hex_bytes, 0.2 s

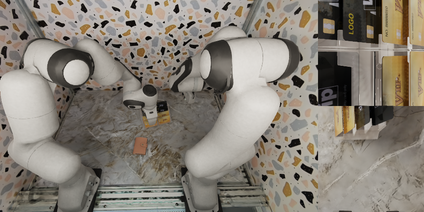R 181 695 679, -2 100 6, -23 -7 97, 29. L -55 778 595, -7 97 25, 28 26 -92, 1. Camera 868, 2 76 65, 100 -2 0

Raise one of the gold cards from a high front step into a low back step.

8008008008008008009D07DB78972477C8067FEFFF
